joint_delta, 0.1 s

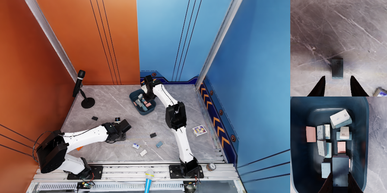R joints 23 136 129 -64 -4 -8, 493 -83 106, 29 18 -94, 52 -85 0, 23. L joints -51 86 49 -42 -16 -54, 211 117 49, 34 3 -94, 8 -100 -1, 42. Camera -126 -61 874, 64 0 -76, -1 -100 -1

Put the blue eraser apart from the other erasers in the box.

R500511506504497499488 L500500500500500500501
